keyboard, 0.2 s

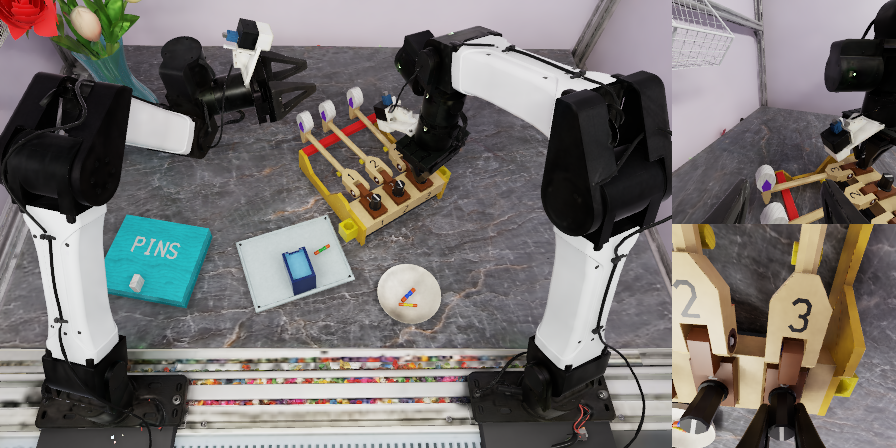R 159 625 474, 1 100 0, 74 0 67, 16. L -46 520 585, 96 -3 28, 28 -1 -96, 50. Camera 709, 1 86 51, 100 -1 0

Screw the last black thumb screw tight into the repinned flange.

R> x2
